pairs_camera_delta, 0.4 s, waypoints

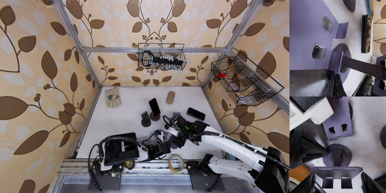R 212 285 688, -17 53 83, 56 -64 52, 74. L 179 351 731, 72 4 69, 62 -48 -62, 0. Camera 802, 0 -64 -77

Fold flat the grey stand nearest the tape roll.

R: position x=-4 y=+1 z=+0 rotation rx=+11.0 ry=-14.8 rz=+10.2 grip=+1 | L: position x=-16 y=+20 z=+16 rotation rx=-1.4 ry=-3.8 rz=+4.0
